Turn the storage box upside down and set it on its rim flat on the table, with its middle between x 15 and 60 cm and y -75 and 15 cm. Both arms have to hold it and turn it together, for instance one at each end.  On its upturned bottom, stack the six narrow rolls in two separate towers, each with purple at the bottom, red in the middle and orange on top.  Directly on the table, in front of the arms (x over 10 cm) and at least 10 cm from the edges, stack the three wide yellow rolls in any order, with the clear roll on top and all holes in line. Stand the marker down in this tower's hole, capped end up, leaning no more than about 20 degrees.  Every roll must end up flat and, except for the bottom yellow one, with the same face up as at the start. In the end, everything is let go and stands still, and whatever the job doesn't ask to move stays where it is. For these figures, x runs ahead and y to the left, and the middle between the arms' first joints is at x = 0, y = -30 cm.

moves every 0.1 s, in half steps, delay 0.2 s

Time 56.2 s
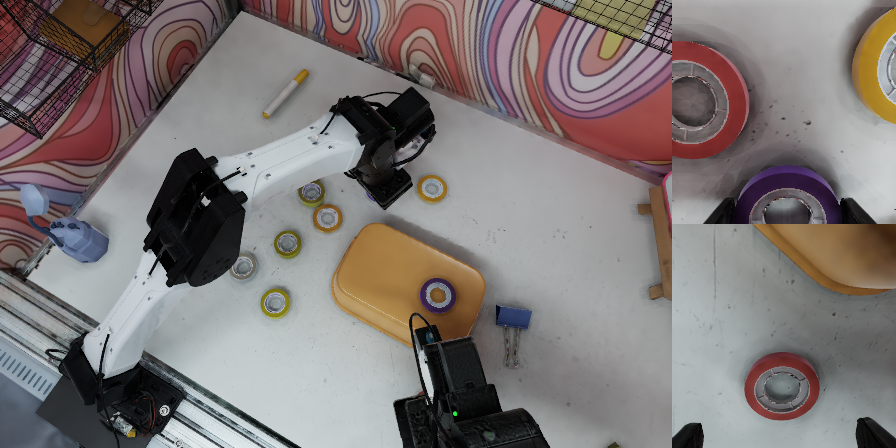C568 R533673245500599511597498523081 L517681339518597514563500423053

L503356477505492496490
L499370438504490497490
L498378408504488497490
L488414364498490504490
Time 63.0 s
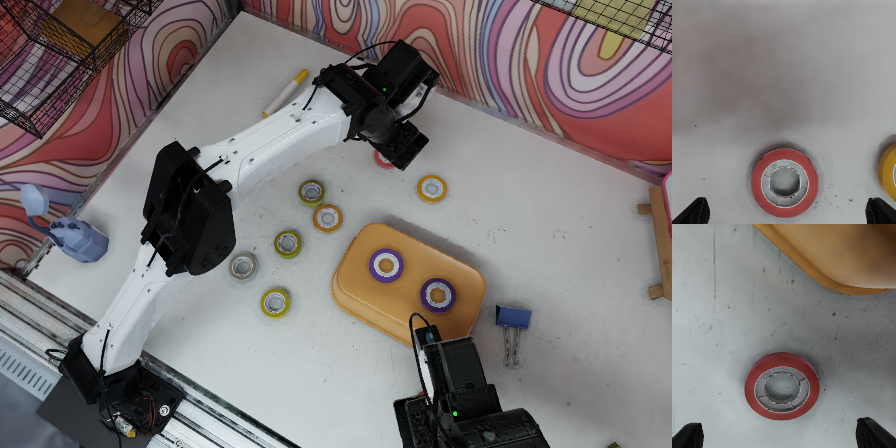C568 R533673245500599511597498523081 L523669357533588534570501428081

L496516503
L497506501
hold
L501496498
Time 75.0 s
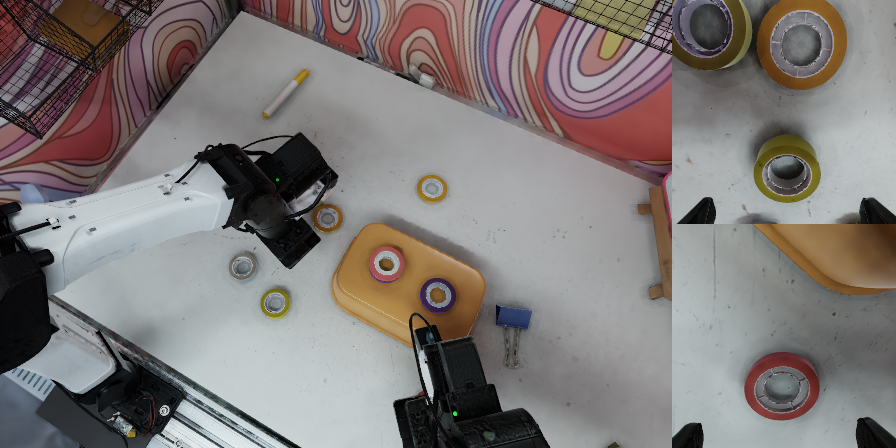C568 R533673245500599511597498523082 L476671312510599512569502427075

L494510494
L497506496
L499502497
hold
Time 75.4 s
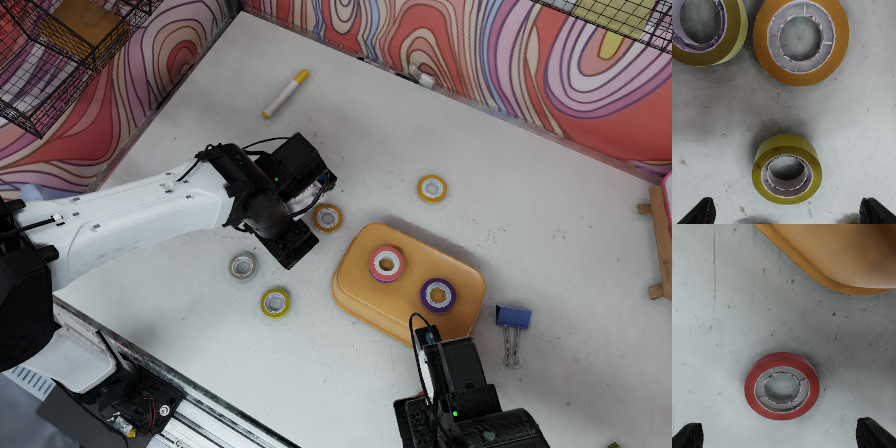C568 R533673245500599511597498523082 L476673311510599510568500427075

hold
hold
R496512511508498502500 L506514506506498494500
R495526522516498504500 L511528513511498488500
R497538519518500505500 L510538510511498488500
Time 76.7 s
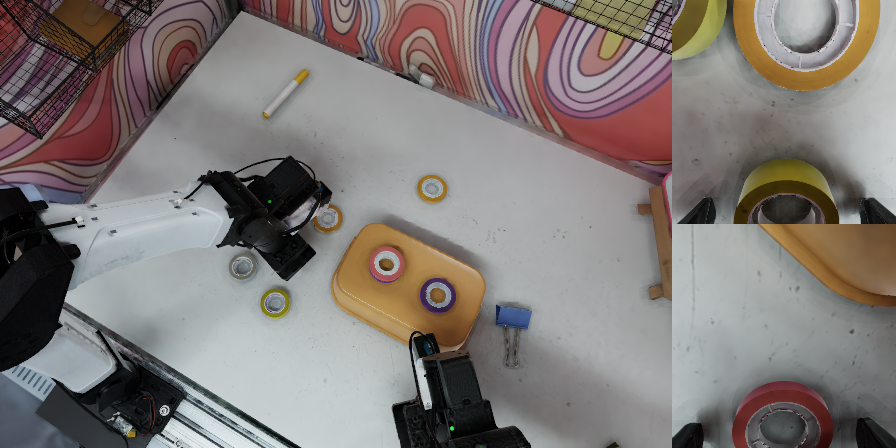C568 R533681245498598518597498523082 L475683310514598513568499427075

R498502508 L504500505
R499502506 L504500505505500496460
R497502505 L504502505504500497460
R498502504504498502460 L504502502502500496461
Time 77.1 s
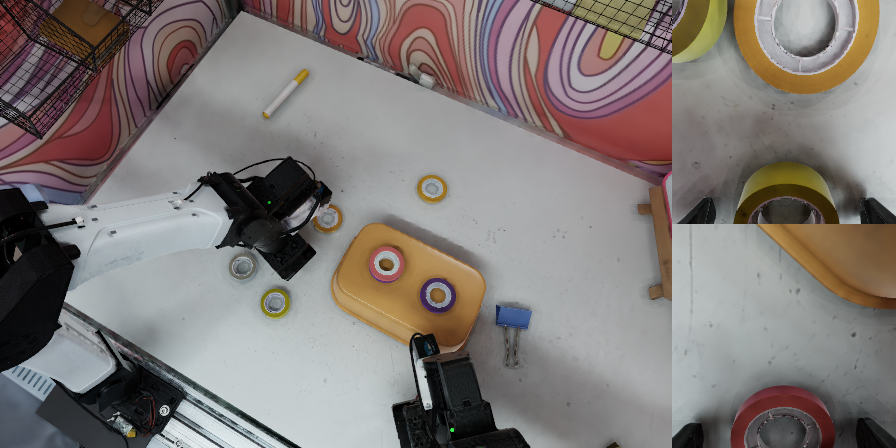C568 R533682246498598520597498523082 L475683311515598514568500427066

R498502504504500502460 L502502501501500498473
R500502504504500502460 L498504499500500500493
R501504503502500501474 L496504495499500502493
R501502498500500500494 L492494493498500504493
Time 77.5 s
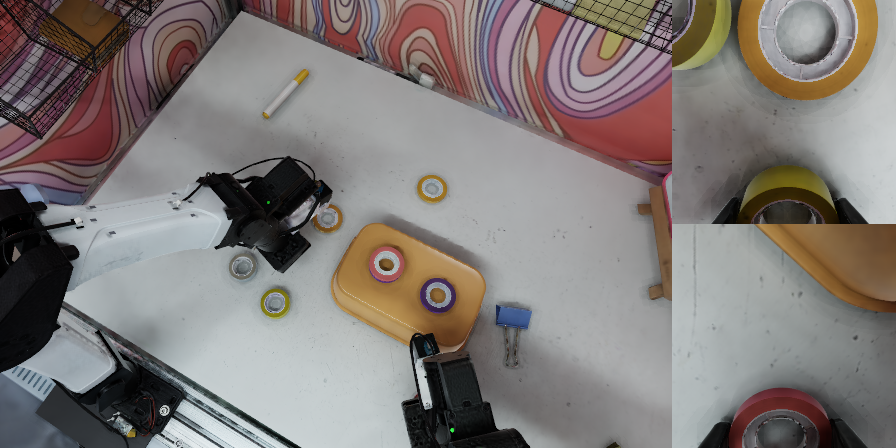C568 R533682246497598520597498523052 L475683311516598515568500427046

R504502493498498499494 L490484490495500504490
R504492489496500498494 L488462489495498504490
R504482484494500499504 L488442489495498504490
R505462482492500498500 L488420480497502505490
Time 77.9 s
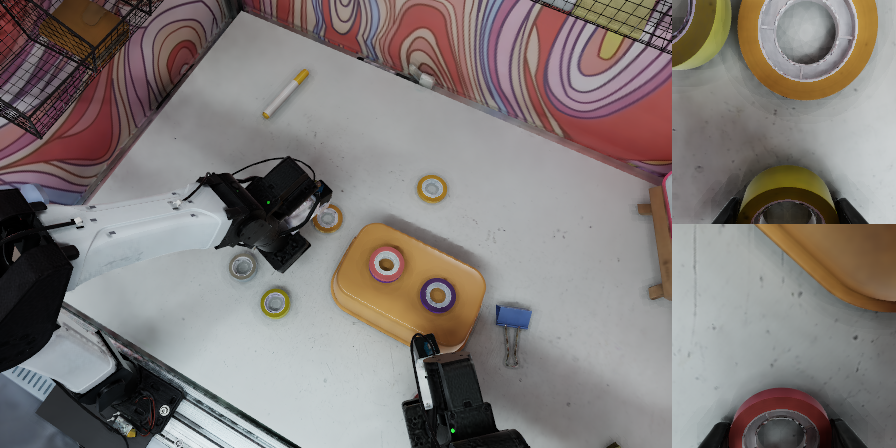C568 R533682246497598520597499523052 L475683311516598514568500427046

R505442482492498498500 L495400475500506500490
R502414501 L492396443499516502490
R502396513 L486400413497526505490
R504388539500504500500 L489412394498534504490
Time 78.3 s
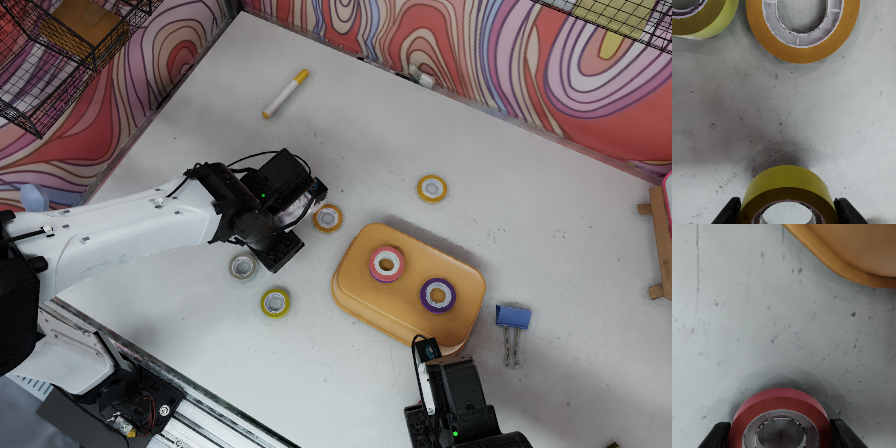C568 R534679244497598517597499524052 L473675308513598511568500426046

R508388557498506499500 L493418396499534502490
R509400575494510499500 L499446422501528498490
R510420583488510498500 L503474440502522496490
R510432583486510497500 L494516460499512502490
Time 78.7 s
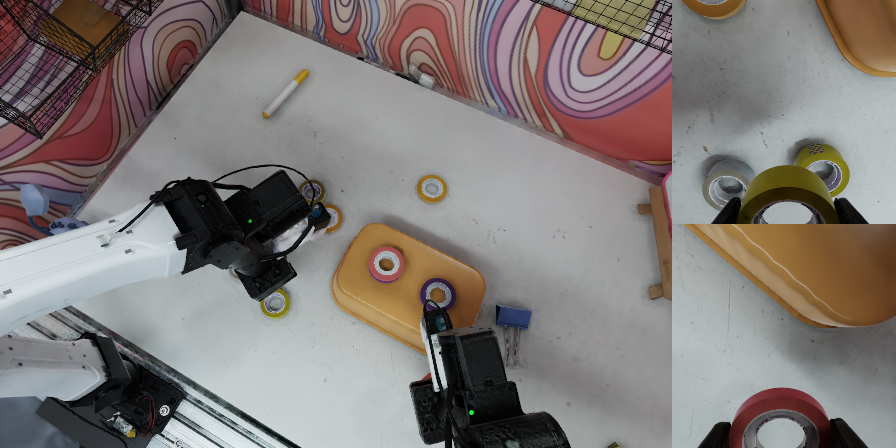C568 R533661254497597523598498521052 L472663294514599509554500416046

R510432583488512498500 L483546468497506505490
R509430589494512499500 L489532483
R509430596498512499500 L503510495
R508460582500510500500 L515490501506502494490
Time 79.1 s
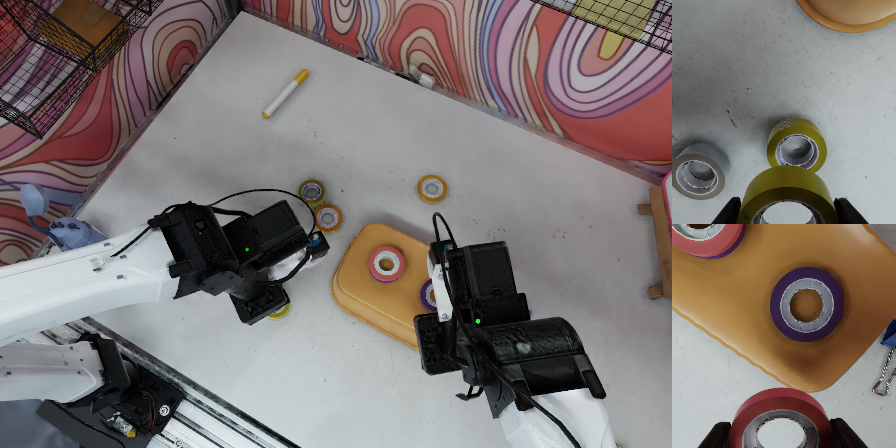C568 R534651270498598521598498518052 L470666287511599506549499413046

R505486566502508501500 L515488501506502494490
R505530521493506501500 L512488500503502495490
R505554496488504498500 L509488500
R503544490491504500500 L506488501
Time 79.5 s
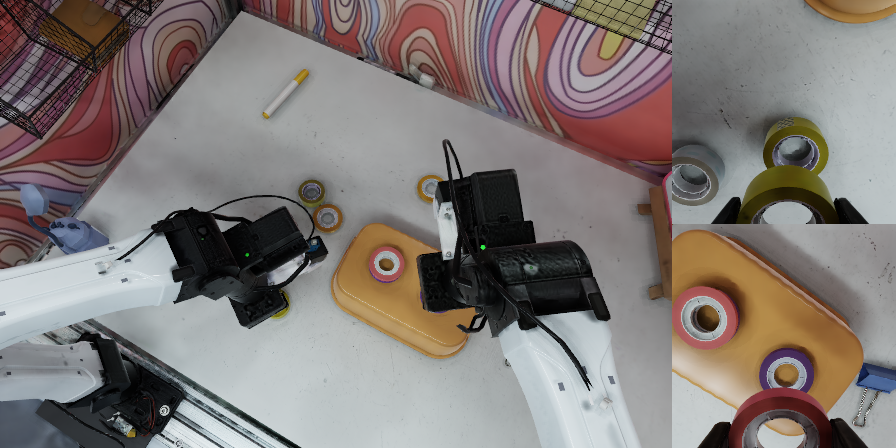C568 R535644287498597525599498513052 L469669286511599505548499412046

R503528495494504499500 L506488501
R502506505 L506490501
R501500507 L505490503
R502500505 L505492503
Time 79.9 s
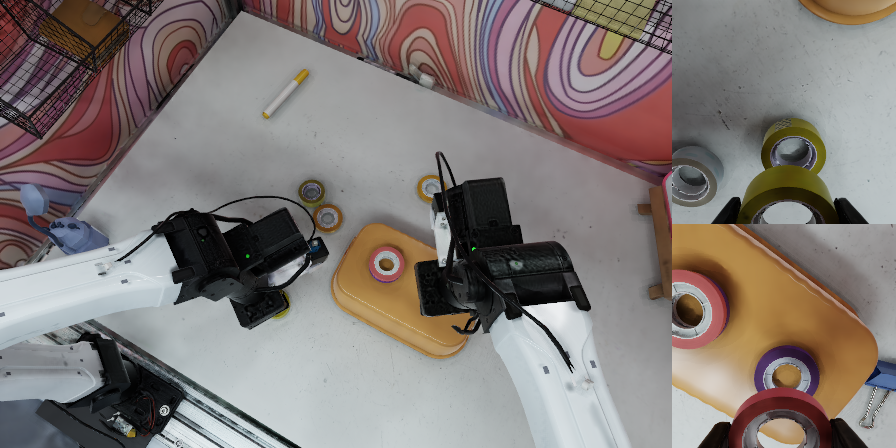C568 R535650285499598520599498513052 L470668286512599506548499412046

R501500503 L505494503
L504496502
R501498503
R501496503
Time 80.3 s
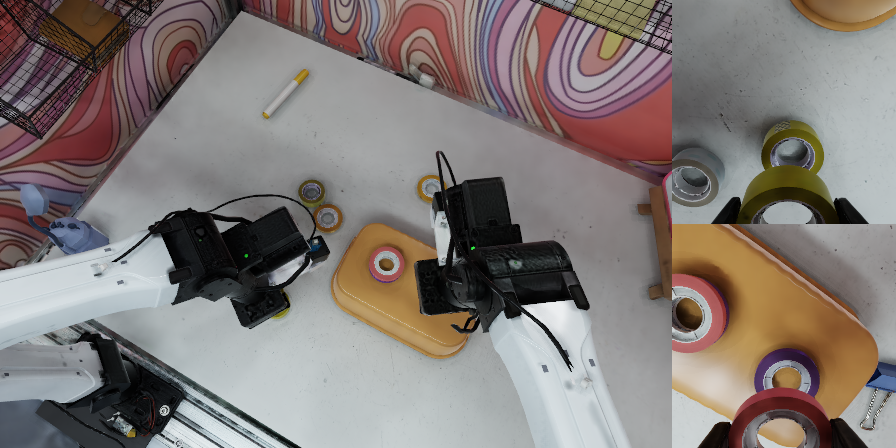C568 R535651286499598520599498512052 L470667286513599506547499412046

R501494503
R502496501
hold
hold
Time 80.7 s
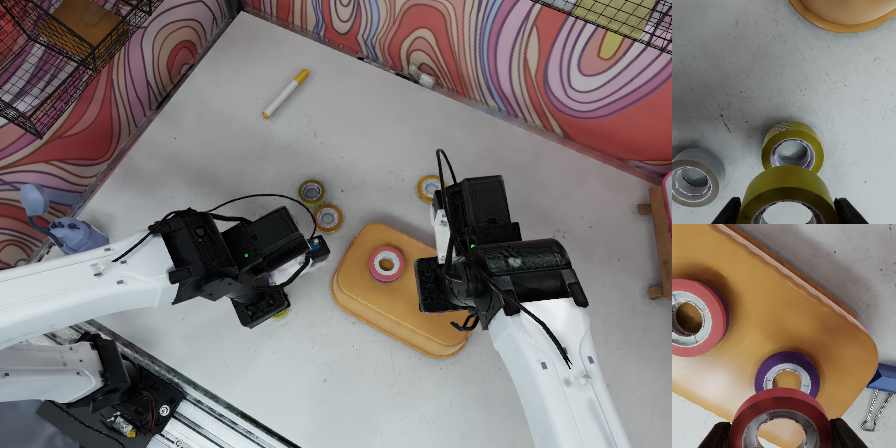C568 R535651286499598521599499512052 L471667286513599506547499412046

hold
hold
hold
hold
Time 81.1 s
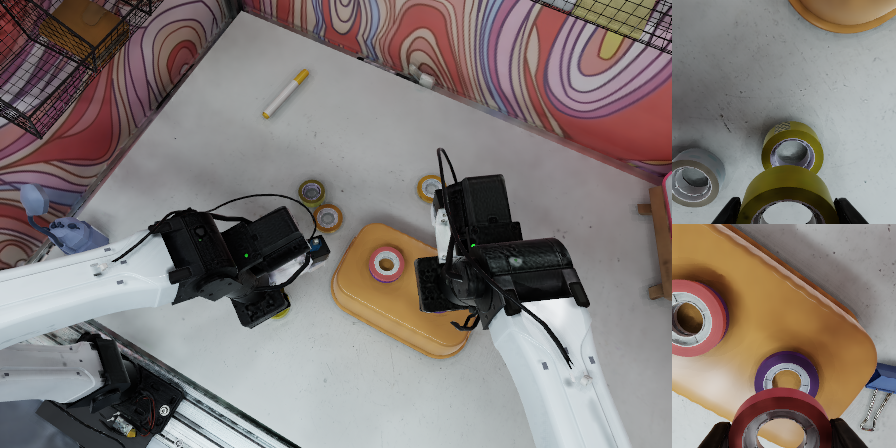C568 R535650286499598521599499511052 L471667286513599506547499412046

hold
L508514502503498495490
L514526503506498489490
L517530502508498489490
L507536499507500492490
L504532500506500494490
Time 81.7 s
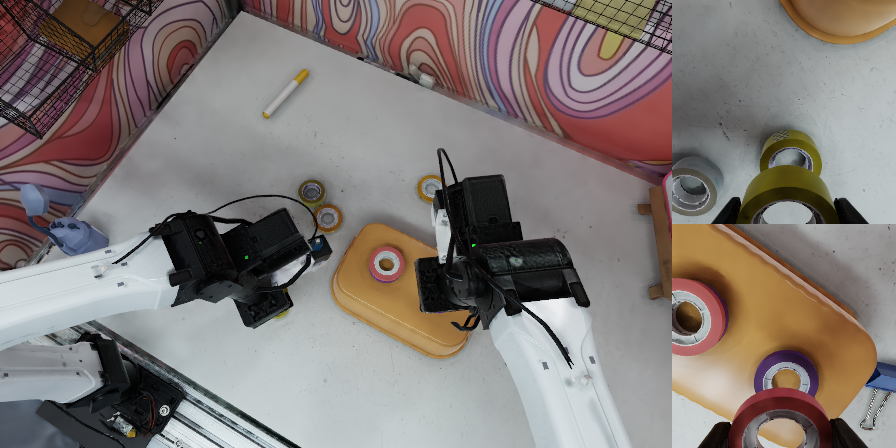C568 R535650286499598520599499511052 L472668287515599508548499412046

L500530500503498495490
L498528499
L496526498
L493526496
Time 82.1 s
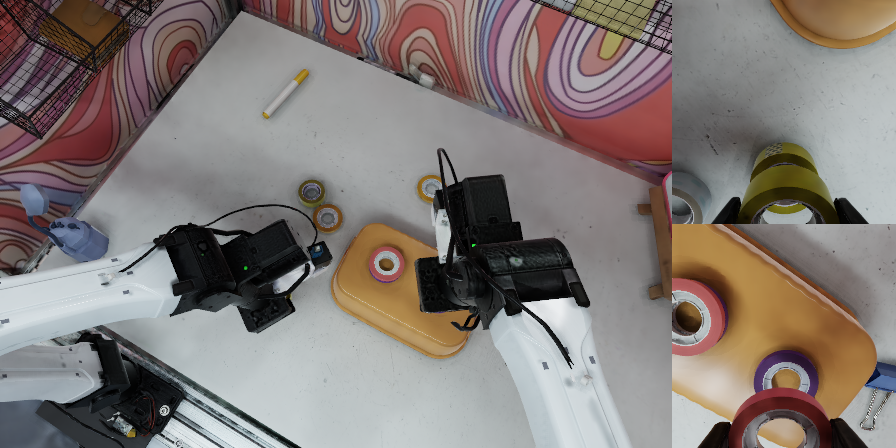C568 R535650286499598520599498511052 L473672286519598509548499412046

L489528494
L489524496
L492518498
L494514499
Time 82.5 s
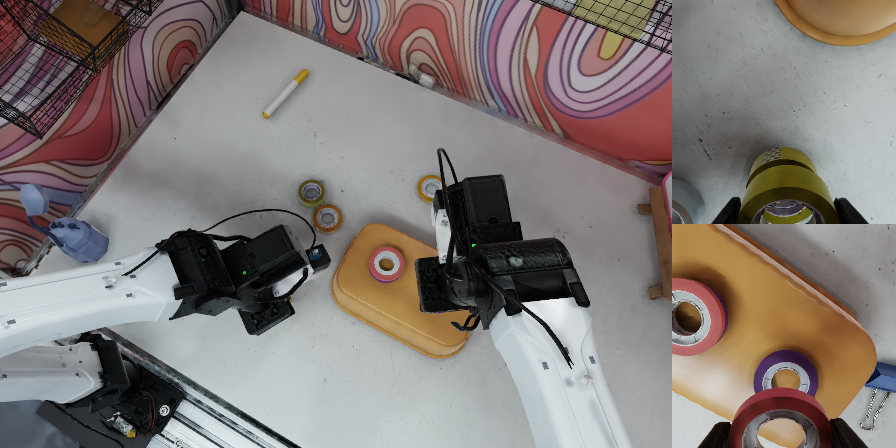C568 R535650286499598520599498511052 L473675286520598509548499412046

L494512499
L492512498
L492512498
L492510498
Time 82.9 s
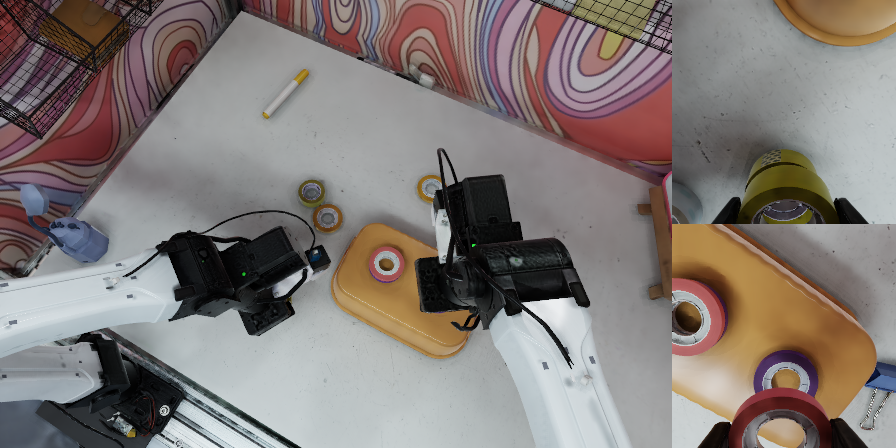C568 R535650286499598520599498511052 L473675285520597510548499412046

L496506500
hold
hold
hold
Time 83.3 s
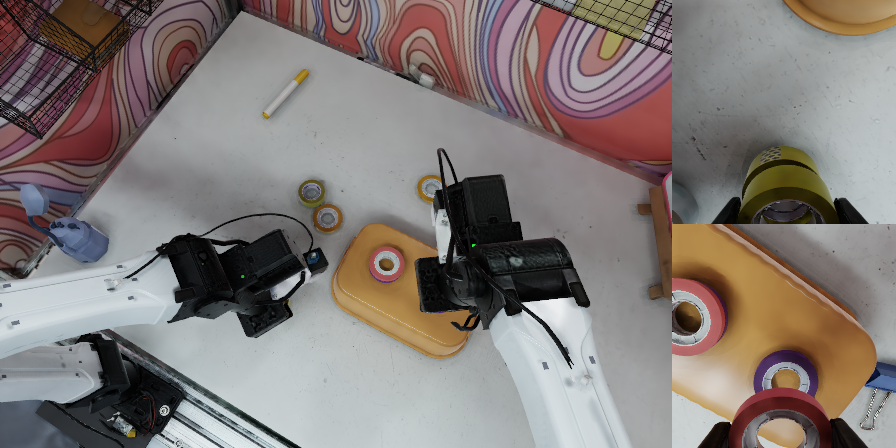C568 R535650286499598520599498511052 L472677285520598509548499412046

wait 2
R501518507504500500500 L497500501
R501536514508500502500 L495500502
R502550513506500501500 L496500503
R504546514508500502500
